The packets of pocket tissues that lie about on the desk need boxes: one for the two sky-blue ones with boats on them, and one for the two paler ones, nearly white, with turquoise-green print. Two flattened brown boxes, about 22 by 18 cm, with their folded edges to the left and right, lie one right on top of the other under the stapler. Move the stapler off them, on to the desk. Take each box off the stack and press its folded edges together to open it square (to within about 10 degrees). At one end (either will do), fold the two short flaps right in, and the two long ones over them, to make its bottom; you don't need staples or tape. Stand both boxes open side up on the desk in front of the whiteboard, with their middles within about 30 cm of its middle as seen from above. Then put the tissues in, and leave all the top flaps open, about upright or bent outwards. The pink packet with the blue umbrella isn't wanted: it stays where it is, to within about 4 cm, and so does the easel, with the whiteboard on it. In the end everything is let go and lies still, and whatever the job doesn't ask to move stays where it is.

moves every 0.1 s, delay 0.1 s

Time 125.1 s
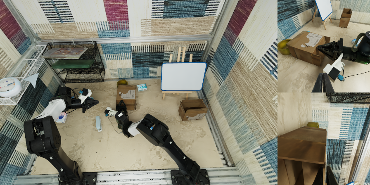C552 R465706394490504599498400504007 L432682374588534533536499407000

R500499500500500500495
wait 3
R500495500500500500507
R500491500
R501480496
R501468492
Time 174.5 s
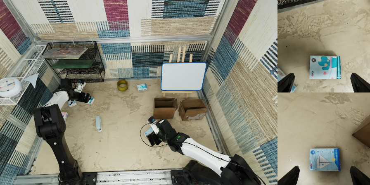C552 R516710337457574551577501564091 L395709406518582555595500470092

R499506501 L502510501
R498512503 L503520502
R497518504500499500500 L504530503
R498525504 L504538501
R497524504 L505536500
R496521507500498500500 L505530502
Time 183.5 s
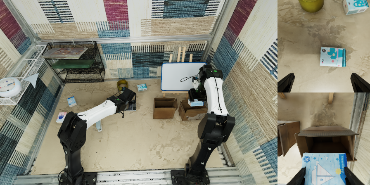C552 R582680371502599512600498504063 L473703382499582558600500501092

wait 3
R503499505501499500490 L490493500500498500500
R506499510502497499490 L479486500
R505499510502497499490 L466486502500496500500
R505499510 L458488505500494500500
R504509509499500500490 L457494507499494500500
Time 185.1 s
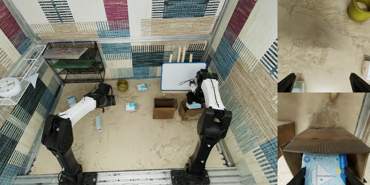C552 R583694374501600506600499507063 L436701387489584552598501520089

R504546509 L463497510501497499500
R503542505497501500490 L462497511501496499500
R502540500496501501490 L462497511502496499500
R502530500496501501490 L462497512502496499495
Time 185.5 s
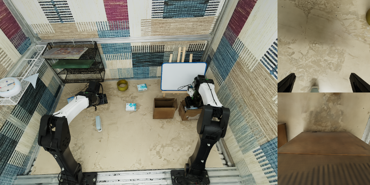C552 R583705374500600503600499507063 L422701389485585550596501527089

R502522500497501500490 L463497513502497499495
R502514504498501500519 L463498514501497499500
R502512503498501500519 L462498517501497499500
R501512501497501501517 L462499519501496499500
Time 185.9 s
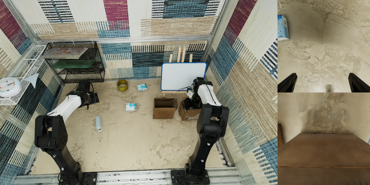C552 R583709374500600503600500507072 L408701390483586549594500533085

R501512501497501501500 L462504517500496499500
R500497494494501501500 L463508514498497499500
R499479488493501501500 L465509513498497499500
R499471487494500501500 L475507512
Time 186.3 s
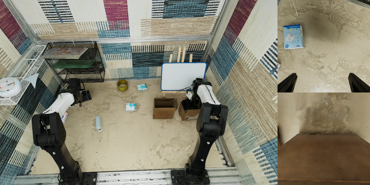C552 R583711373499600499600501507081 L394700394480585548592500539085

R499461489497500501500 L476506512499498499500
R499457489499500500500 L474507512499498499500
R499459491 L475506512
R500454497505500499500 L472508511498497499495
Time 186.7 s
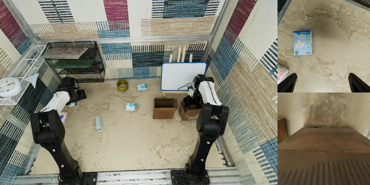C552 R583702372499600497600501507081 L385701396478586547590499543085

R500450501509500498500 L473508511498497499495
R501448504511500498500 L475508512
R493445497511500499500 L471509510498497499500
R485446488509499500500 L467510510498497499500
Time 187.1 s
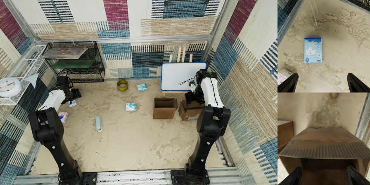C552 R583692375500600504600499507081 L376701398476586545588500547080

R484457484506499500500 L473509511498497499500
R477460482507499501500 L480519511
R468463483509498502500 L487529513
R462462482511497503500 L492527512
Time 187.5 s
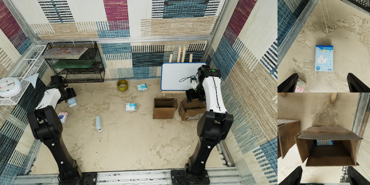C552 R580681372501599510600498508081 L367703399475587543586500550080

R459463480512497503500 L495519512
R460466485512498504500 L495507511
R460470489512499504500 L496500512503500501500
R461475497512499505500 L496500511503500501500
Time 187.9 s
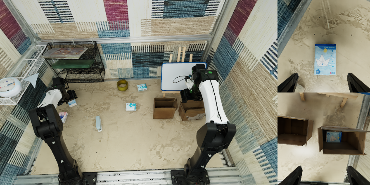C552 R569672367500598520599498512081 L366709399476588541587501550080

R462479501512499505500 L496500511
R463483509512500504500 L497502509
R463485514511500504500 L498504505
R464488522511500504505 L500505502
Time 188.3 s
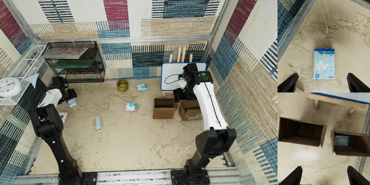C552 R557668367496596527599500515081 L366708402475587543587500550080

R466490528511500503505 L500503500
R467493536512501503500
R467497540512501503500
R468500540512501503500
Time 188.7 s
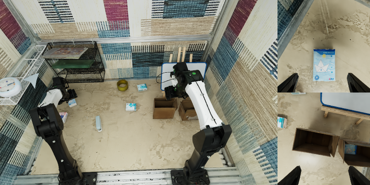C552 R546668374493594533599501517085 L365709402475587543587500550080

R468500541513500503500
R469501542513500503500
R469502543513500503500
R471504544513500503500
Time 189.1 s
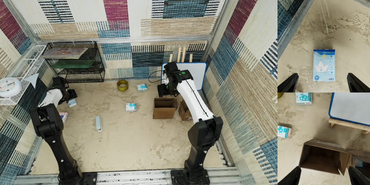C552 R538673384492592538598501518085 L365709402475587543587500550080

R471506543513500503500
R472507543513500503500
R471508544513500503500
R471508544513500503500
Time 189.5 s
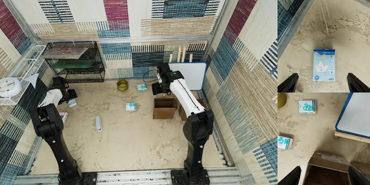C552 R531680394491590543598501519085 L365709402475587543587500550080

R471508545513499503500
R471507544513499504505
R470506544514499504505
R470506544514499504500
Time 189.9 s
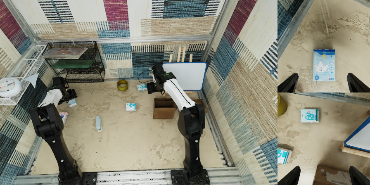C552 R524689404490588547598500521089 L365709402475587543587500550080

R469507544513499504500
R468507544513499504500
R469507543513499504500
R469507542513499504500
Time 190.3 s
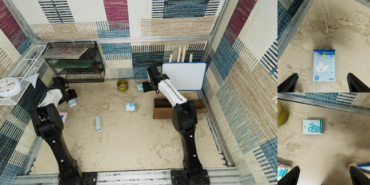C552 R517697415488584553597500522090 L365709402475587543587500550080

R469507541512499504500
R476499532511499503500
R478498528510500503500
R480497525509500503500
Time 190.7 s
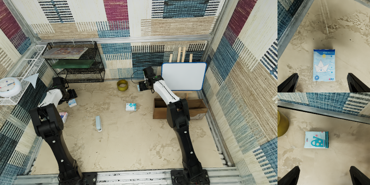C552 R511704425486581557597500524090 L365709402475587543587500550080

R478497528510499503500
R481498521508499503500
R485501515506499502500
R487500512506500502500
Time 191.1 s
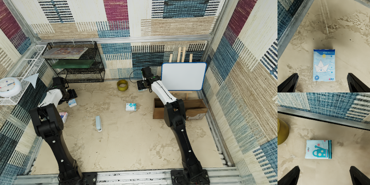C552 R508706430485578560597500524090 L365709402475587543587500550080

R487498513507500502500
R487497513507500502500
R487497513506500502500
R487497513506499502500
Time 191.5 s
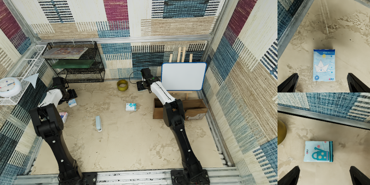C552 R507710432485578560597500524090 L365709402475587543587500550080

R488497512506499502500
R488498509505499502500
R489495509505500502500
R489493508506500502500
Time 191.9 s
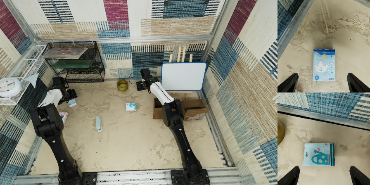C552 R506712433485578561597500524090 L365709402475587543587500550080

R489490507506499502500
R490490507506499502500
R490491505505499502500
R491492504504499502500
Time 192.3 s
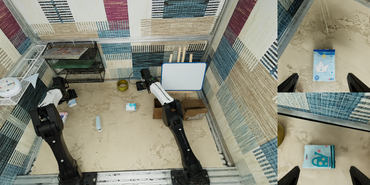C552 R506712434485577562597500524090 L365709402475587543587500550080

R492493503503500501500
R494495502
R497495503
R500496503
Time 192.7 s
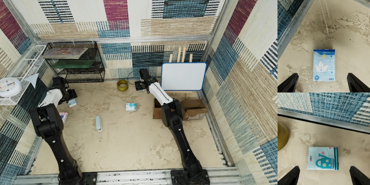C552 R503711435484576564597500525090 L365709402475587543587500550080

R502498503
R502502500
R502503500
R502503500
R502502500
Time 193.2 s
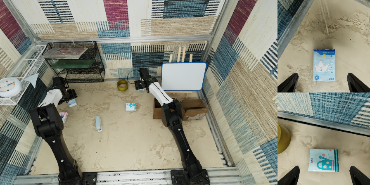C552 R503710435484574565597500524090 L365709402475587543587500550080

R502502499
R502501499
R502501499
R502501499
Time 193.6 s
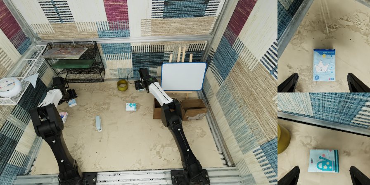C552 R503710436484574565597500524090 L365709402475587543587500550080

hold
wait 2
R499509502 L500509501497500498500
R498519505 L501520501495500497500
R497528507 L501529501493500495500
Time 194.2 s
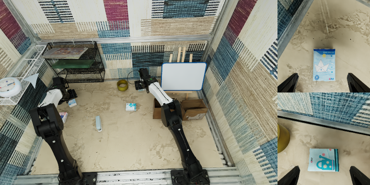C552 R503711435484575564597500524090 L366709402476587542587500550080

R496534509 L501538503491501494500
R496529509 L500541502491501495500
R496520510503499502500 L499538501494500496500
R496507510504499502460 L498528501496500498460
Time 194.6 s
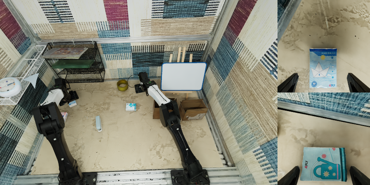C552 R503723436485578561597499524090 L366717402479591537587500549080

R495500509505499503460 L498521502498500499460
R495499507504499502460 L498518502498500499460
R496500505503499502460 L498519501498500499460
R497501504502499501460 L499519500497500499468
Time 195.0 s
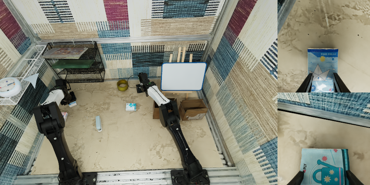C552 R502724437485576563597500524063 L366719403480591537587500549020

R497501503502499501460 L499519500497500499492
R500480496 L503500493497500499500
R504458488 L508481487497501499500
R510447479500500501490 L516479484497505499500
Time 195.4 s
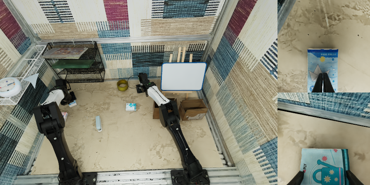C552 R502724437485576563597500524063 L366719403480591537587500549000

R514437473498501501490 L524477482498509499500
R514433474499501502490 L528478485500512500500
R510446481 L523483492500510500500
R513454478498501502490 L526486495501512500500
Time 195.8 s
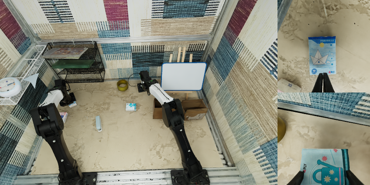C552 R505712430485578561597500524063 L370715397482592535589500545000

R516460474496501501490 L528488495501513500500
R519460467494502500490 L531487491501514500500
R521453465495502501490 L534482494502515501500
R520447464495502502490 L536480495503517501500
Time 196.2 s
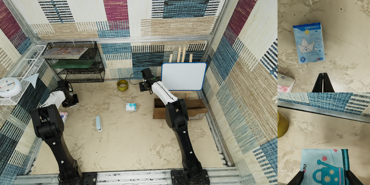C552 R509705424488581557598500522063 L378714393487593534594500535000

R518451467496502502490 L532482496503515501500
R519457465494502501490 L535484494503516501500
R521463461491503501490 L538486492503518501500
R517474466492502501490 L531487494503515500500
